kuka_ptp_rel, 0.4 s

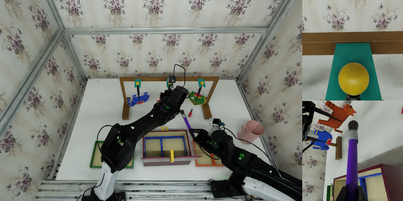R joints 41 42 21 -5 11 71, 238 -139 166, 80 43 -42, -13 -56 -82, 14. L joints -48 120 99 -11 -38 -20, 458 -59 222, 92 -9 -39, -10 -99 -1, 12. Camera -109 95 891, 61 -6 -79, -10 -99 0

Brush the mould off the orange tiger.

R: PTP_REL {A1 -4.57, A2 -1.07, A3 1.71, A4 -3.82, A5 -5.38, A6 -5.54}
R: GRIP(0.0)
L: PTP_REL {A1 0.00, A2 -0.08, A3 -0.36, A4 0.78, A5 -0.18, A6 0.34}
L: GRIP(45.8)
